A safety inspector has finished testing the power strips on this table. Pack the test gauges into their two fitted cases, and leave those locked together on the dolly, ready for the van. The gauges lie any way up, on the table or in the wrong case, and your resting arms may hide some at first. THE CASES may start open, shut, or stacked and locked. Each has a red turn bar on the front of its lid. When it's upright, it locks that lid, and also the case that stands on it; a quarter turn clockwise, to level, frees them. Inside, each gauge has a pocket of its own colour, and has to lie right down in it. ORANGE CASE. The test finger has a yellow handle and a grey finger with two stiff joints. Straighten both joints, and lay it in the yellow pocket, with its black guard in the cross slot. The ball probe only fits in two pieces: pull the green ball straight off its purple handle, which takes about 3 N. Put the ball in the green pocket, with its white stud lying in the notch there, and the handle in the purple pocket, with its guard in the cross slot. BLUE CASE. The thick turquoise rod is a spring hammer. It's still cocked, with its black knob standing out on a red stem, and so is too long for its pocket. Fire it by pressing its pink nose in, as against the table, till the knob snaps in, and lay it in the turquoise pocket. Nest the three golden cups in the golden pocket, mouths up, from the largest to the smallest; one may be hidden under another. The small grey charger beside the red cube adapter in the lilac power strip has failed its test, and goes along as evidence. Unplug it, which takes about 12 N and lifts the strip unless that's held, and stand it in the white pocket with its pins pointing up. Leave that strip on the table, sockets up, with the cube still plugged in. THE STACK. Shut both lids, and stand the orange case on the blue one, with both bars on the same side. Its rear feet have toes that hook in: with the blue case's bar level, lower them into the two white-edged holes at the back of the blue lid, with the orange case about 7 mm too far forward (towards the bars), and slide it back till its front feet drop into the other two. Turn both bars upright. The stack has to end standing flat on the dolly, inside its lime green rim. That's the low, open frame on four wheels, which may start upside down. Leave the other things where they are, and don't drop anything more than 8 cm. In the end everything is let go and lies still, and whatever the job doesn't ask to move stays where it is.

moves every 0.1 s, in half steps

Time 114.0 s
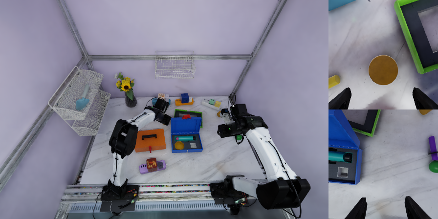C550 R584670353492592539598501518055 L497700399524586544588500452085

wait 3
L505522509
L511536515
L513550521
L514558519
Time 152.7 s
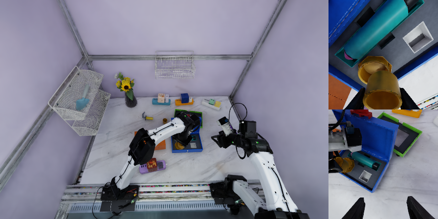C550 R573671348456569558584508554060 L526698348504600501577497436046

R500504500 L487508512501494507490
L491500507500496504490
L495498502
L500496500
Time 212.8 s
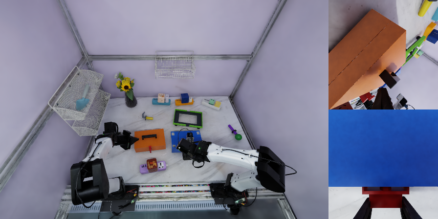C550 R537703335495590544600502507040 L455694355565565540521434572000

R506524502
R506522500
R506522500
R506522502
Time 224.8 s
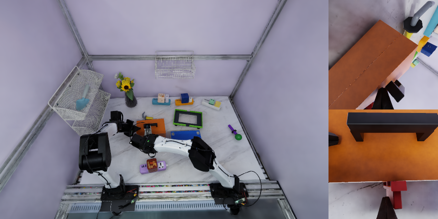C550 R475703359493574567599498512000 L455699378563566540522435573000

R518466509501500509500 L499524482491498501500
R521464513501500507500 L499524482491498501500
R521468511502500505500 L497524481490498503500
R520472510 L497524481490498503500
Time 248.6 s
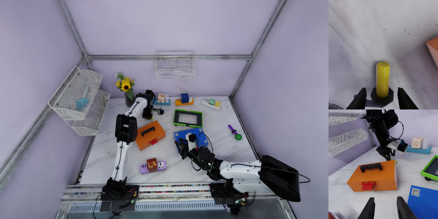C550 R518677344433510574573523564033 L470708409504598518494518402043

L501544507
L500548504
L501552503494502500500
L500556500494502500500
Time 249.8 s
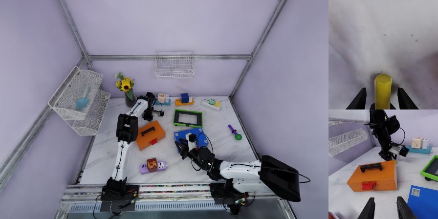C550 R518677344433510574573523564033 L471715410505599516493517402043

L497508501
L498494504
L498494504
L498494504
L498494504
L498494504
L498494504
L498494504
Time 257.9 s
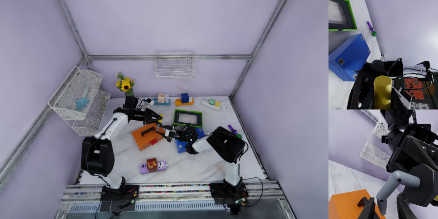C550 R486666358403481517526444579033 L494655367597525502525406475020

R496504500
R496504500
R496504500
hold
hold
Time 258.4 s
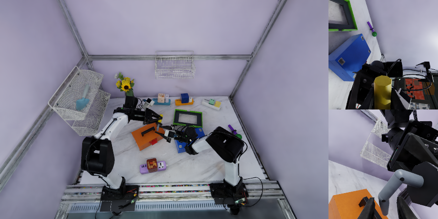C550 R485667358404481518526446580033 L494655367597525503525406475020

hold
hold
hold
hold
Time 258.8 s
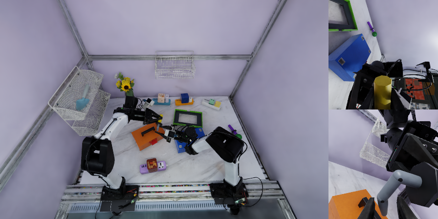C550 R486666358404480519527446580033 L494655367597525503525406475020

hold
hold
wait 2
R501500498501500498475
R501500498501500498475
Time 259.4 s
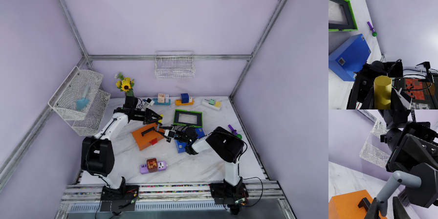C550 R485666358404480519527446580016 L494655367597525503525406475020

R500502496494498500487
R500498496488498504500
R499500487467492508500
R498502480445488512500
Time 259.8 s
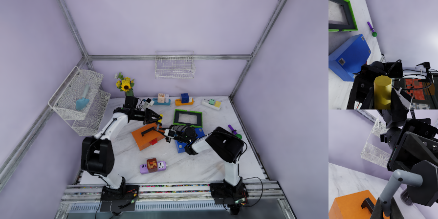C550 R485667357404481519526453584011 L494655367597525503525406476020

R498500473431486515500
R498500469423482518500
R497496464419482519500
R498492462417480518500 L502496501
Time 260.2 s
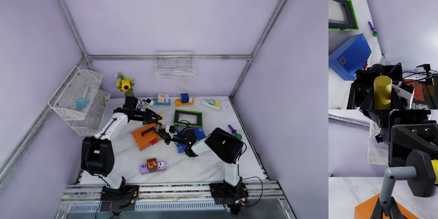C550 R484668355404480521523488596011 L493656367597526503526406477020

R499488461417478518500 L503496499
R499484461417478518500 L503496499
R501480461416478520500 L503496499
R501476460418478521500 L502496501
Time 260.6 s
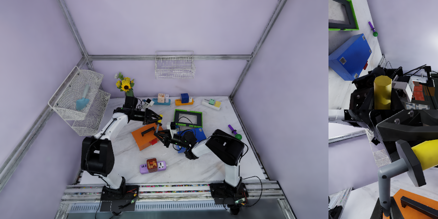C550 R483669352405480522516529594011 L493656367597526503526406477020

R501472461418476521500 L502496501
R502468462418476521500 L502496501
R504466465420476521500 L502496501
R505464465420478521500
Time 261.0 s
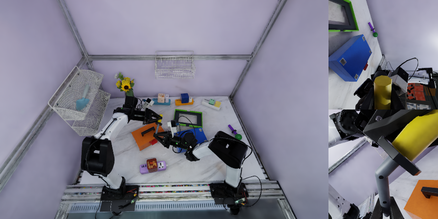C550 R483667348405480522504565576011 L493655368597526503526407475020

R506462470420478521500
R507460473418480521500
R509460478418480521500
R510460480418480521500
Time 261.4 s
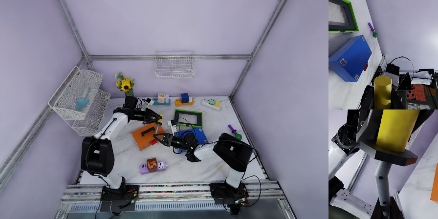C550 R482664344405479522491589545011 L493655368597526504526407475020

R510464485425484519500
R512466487433486516500
R510476491454490512500
R509484493474494507500
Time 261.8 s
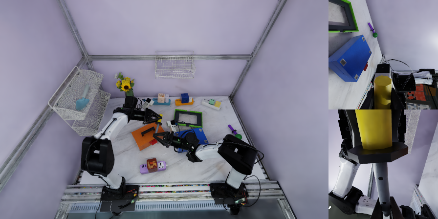C550 R482660342405479522482597517011 L493655368597525504525407475020

R508490497486498503500
R510490497493500501500
R510492497493500501517
R510492497496500500517
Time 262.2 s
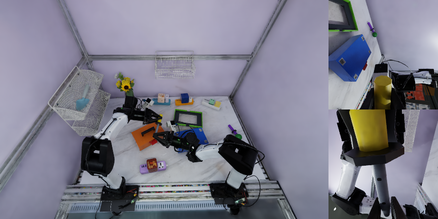C550 R483660342405479522481597512022 L493655367597525503525406476020

R508494497498500499511
R507496499
R504502500
R502504501
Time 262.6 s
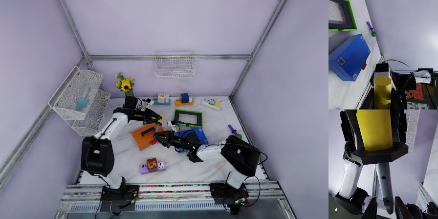C550 R483659341405479522481598511027 L493655367597524503524406476020

R510506497505500498500
R517506494509502499500
R546514488520504498500
R568512487531506498500
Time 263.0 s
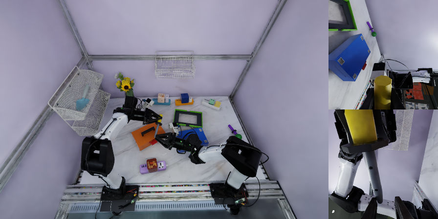C550 R487664340404483523485598512027 L493655367597524503524406476020

R557498488530504501500
R528480490526500504500
R505472489519496506500
R499478491515496506500
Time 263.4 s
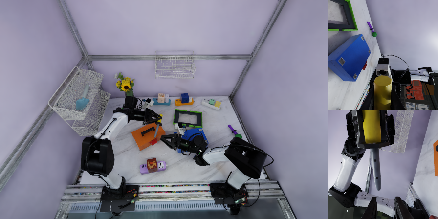C550 R493664340405482525487597519027 L493655367597525503525406476020

R499480491511496505500
R499482493511496505500
R500486496509496504500
R499488497505498504500
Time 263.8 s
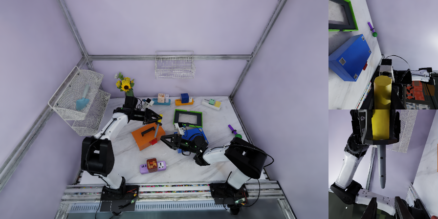C550 R493663339405480522485596523027 L493655367597525503525406476020

R498492499
R499496502
hold
hold
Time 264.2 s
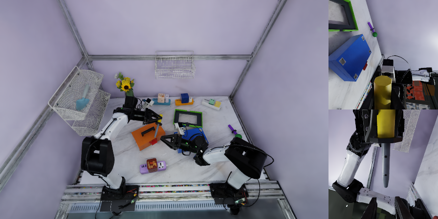C550 R493662339405478522484596524027 L493655367597525503525406476020

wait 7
R498504504500500496500 L467512495504494517490
R498506504 L435524491508488533490
R493516506502496475500 L408536482511484548490
R491526507506494459500 L388544478512480555490
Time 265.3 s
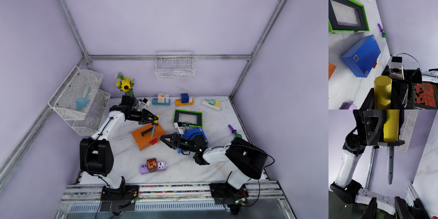C550 R492662340404483521488596524027 L485658368592538510539412473020

R489532506509490441507 L384546468513480559490
R488546504509488430507 L387542465514482560490
R487572501505486418507 L387544465514482560490
R490594498501486412500 L386552467512482561490
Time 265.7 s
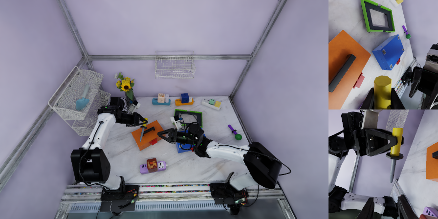C550 R489660343402506519512594532036 L469662365576560524564430469020

R497604497501486408505 L384560466507480561490
R503604493501486408500 L382564467506478561490
R507602492501486408506 L379560468506478561490
R508610490499486407500 L379558468508478559490
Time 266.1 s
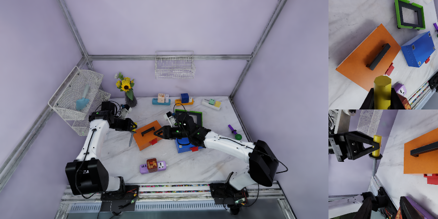C550 R486664346409540515542583537042 L452668361554577535584453473020

R513614488498488404506 L380554471510478560490
R520608489500488405500 L379552473512478561490
R523598490502488406505 L411536485508484544490
R530592491504488406500 L442524494505490530490
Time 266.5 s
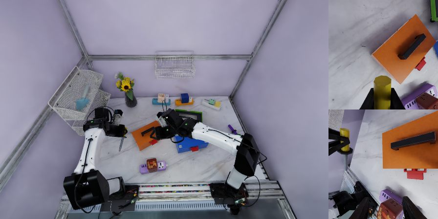C550 R483673347430570513568560542049 L438674357530585543595477479020

R533588492504488406505 L470514501502494516490
R539586490504490406500 L481514499499496508490
R542582491503490408506 L487514495498496504490
R545578490503490408500 L490512494
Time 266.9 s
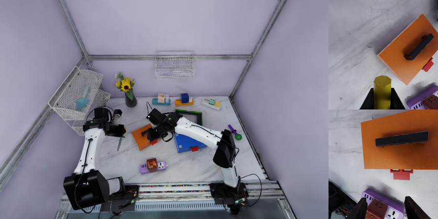C550 R480679349459590515582530548055 L436675358526586544596481479020

R545578495499492422500 L491512494
R547578495499494433500 L493504495
R548580498495496448500 L496500498
R535576504495496464500
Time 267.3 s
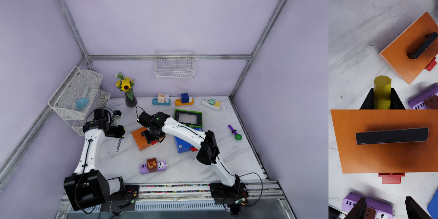C550 R481688351480597515586509550056 L435676357525586544596482480020

R529558499495496474500
R523540496497498481500
R522528494496498483500
R522526494495498485500
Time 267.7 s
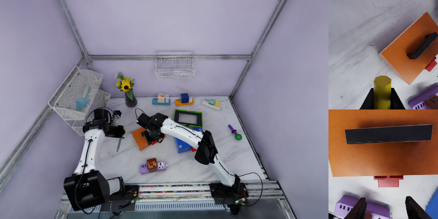C550 R481691351484597515586506551056 L435676357525586544596482480020

R522526494495498485500
R522526494495498485500
R520524493496498488500
R515520495497498490500
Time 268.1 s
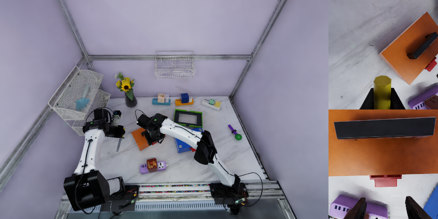C550 R483693351487598514586504552056 L435676357525586544596482480020

R510512496499500493500
R505506498
R503506499
hold
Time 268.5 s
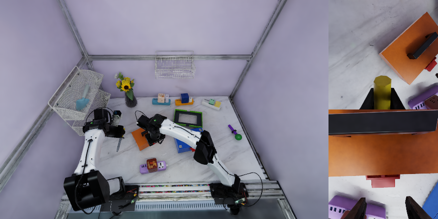C550 R484694351490599514586502552056 L435676357525586544596482480020

hold
R498496499
R498496499
R497496501
R498496499
R498496499
R498496499
R498496499
R500496500
R498512499
R496524500499498502500
R496532500
R493522501
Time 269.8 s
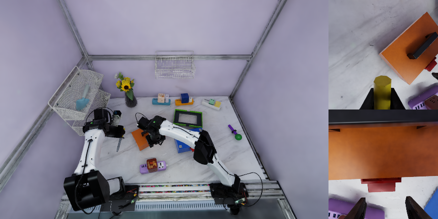C550 R485698350492599513586500552056 L435676357525586544596482480020

R490514504502498505500
R490512504502498505500
R491512505
R491514505
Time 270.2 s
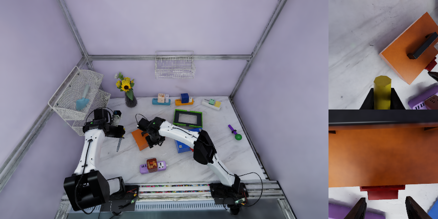C550 R484701351491599513586501552056 L435676357525586544596482480020

R492516503
R494516504
R497510503
R497506503
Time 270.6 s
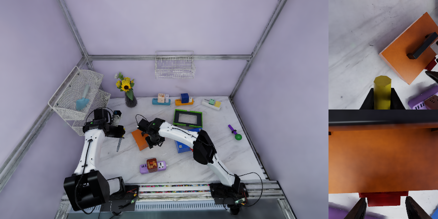C550 R483703351491599513586501552056 L435676357525586544596482480020

R497502503
hold
hold
hold
hold
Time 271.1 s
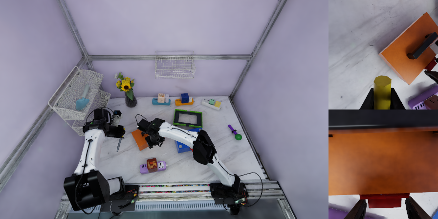C550 R483703351490599514585501552056 L435676357525586544596482480020

hold
hold
hold
hold
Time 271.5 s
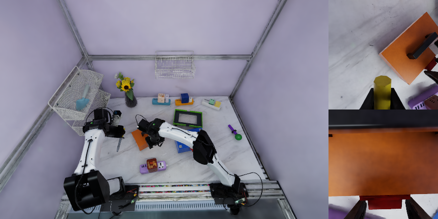C550 R483704351490599514585501553056 L435676357525586544596482480020

R498498499499500502477
R498498499499500502477
R499498497499500502487
R499496497499500502494
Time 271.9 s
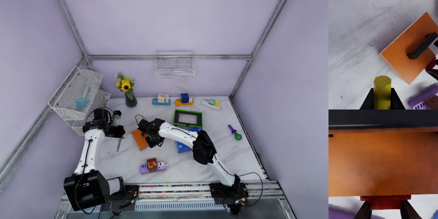C550 R483704351490599514585501553040 L435676357525586544596482480020

R499496497499500502494
R500496500499500502494
R499496497499500502504
R499496497
R499496497
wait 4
R499486502510500506509
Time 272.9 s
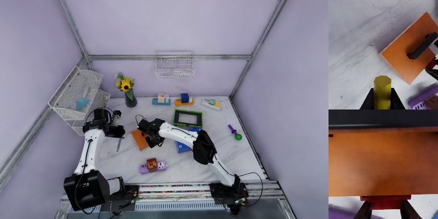C550 R483704351489598514585502553040 L435676357525586544596482480020

R497476503519500512500
R495466507527500518500
R488456514536502523500
R478450523543502526500
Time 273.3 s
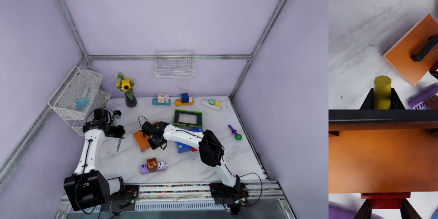C550 R486702349484597521584502554040 L435676357525586544596482480020

R473442530546504530500
R469440535548504530500
R467440538548506530500
R464438540548506530500
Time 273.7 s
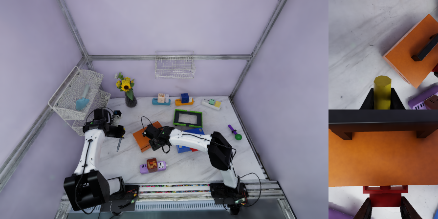C550 R485698350475590535584502555040 L435676357525586544596482480020

R463436543550506531500
R462432545551506534500
R461426547553506534500
R461422549554506537500
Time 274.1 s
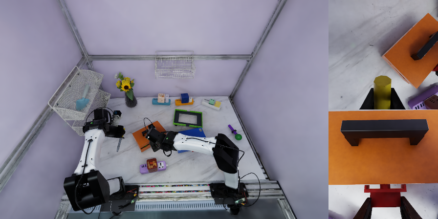C550 R485696351468583547583501555040 L435676357525586544596482480020

R460418551554506537500
R460418551553506539500
R460414551553508539500
R465422544543508533500
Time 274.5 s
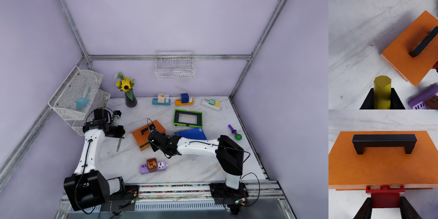C550 R482692354459568561583500556040 L435676357525586544596482480020

R470428537534508527500
R475434531525508523500
R481444525520508519500
R483450521517508516500
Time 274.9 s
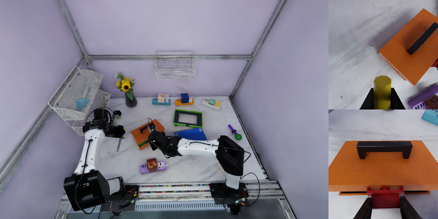C550 R480689357456562565583500556040 L435676357525586544596482480020

R485454520516508515500
R487458516514506514500
R490466513511506511500
R494474510506504507500
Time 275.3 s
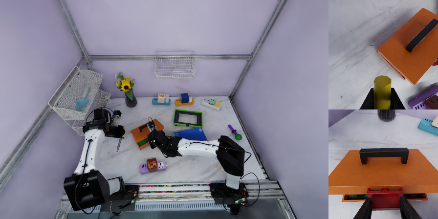C550 R479685358455556569584501554040 L435676357525586544596482480020

R496486505
R497492503
R497494501
hold
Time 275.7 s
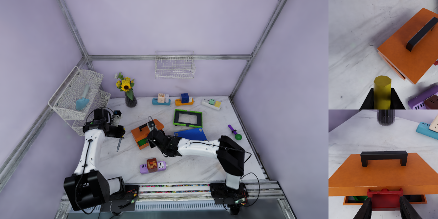C550 R479684359455554571585501553040 L435676357525586544596482480020

hold
R502506496
R502506496
R502506496
R502506496
R502508496
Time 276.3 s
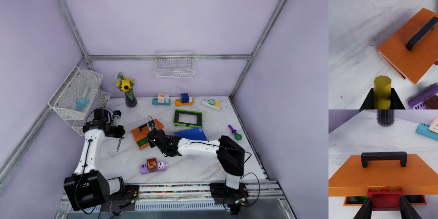C550 R478683359455554571585501553040 L435676357525586544596482480020

R502508496
R502508496498498499518
R501508498498498499518
R502508496502498501510
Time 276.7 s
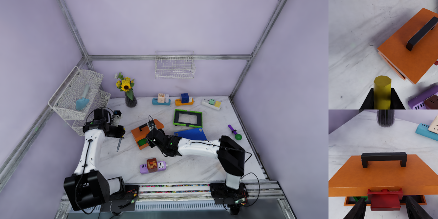C550 R478683359455554571585501553057 L435676357525586544596482480020

R502510496504498502500
R502510494516500509500
R503510493526500515500
R502506494536500519500
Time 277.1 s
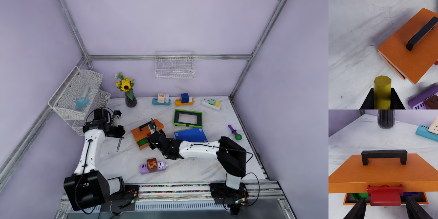C550 R479685357452548573584501554057 L435676357525586544596482480020

R500496500542502524500
R496482509546504530500
R493480512548504530500
R492490514548504530500
